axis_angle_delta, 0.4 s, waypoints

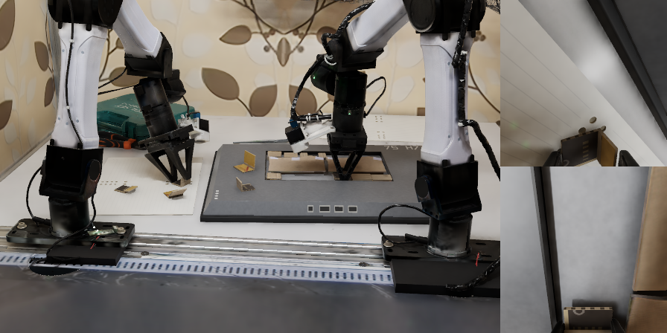R 255 -147 45, 1 3 -100, 100 7 1, 26. L 263 176 23, -20 -34 -92, -48 -78 39, 37. Camera -973 -93 534, 93 10 -37, 10 -99 0

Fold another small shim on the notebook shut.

right position: 0.0 -0.2 -0.6; rotation: -0.80 0.59 0.00 1.2; gripper: 2.4
left position: 0.4 0.8 -1.0; rotation: 0.79 0.18 -0.59 1.7; gripper: 0.9
